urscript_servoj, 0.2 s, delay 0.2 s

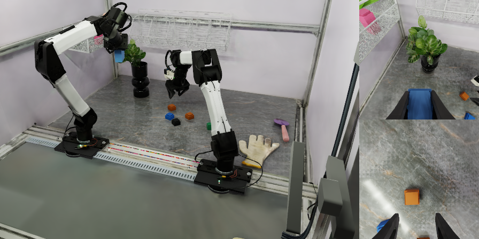R joints 39 130 113 -51 -4 -12, 405 43 85, 26 30 -92, 78 -63 1, 52. L joints -24 66 80 -56 -36 -24, 311 275 336, 79 28 -55, 31 -95 -4, 31. Camera -901 -447 735, 82 29 -49, 33 -94 0
servoj([0.6846, 2.2609, 1.9770, -0.8944, -0.0724, -0.2064]) # right
rq_move(114) # right
servoj([-0.4112, 1.1433, 1.4005, -0.9689, -0.6258, -0.4115]) # left
rq_move(171) # left

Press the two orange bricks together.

servoj([0.6959, 2.3313, 1.9895, -0.8602, -0.0864, -0.2314]) # right
rq_move(113) # right
servoj([-0.1658, 1.1496, 1.5748, -0.9568, -0.3487, -0.1771]) # left
rq_move(217) # left
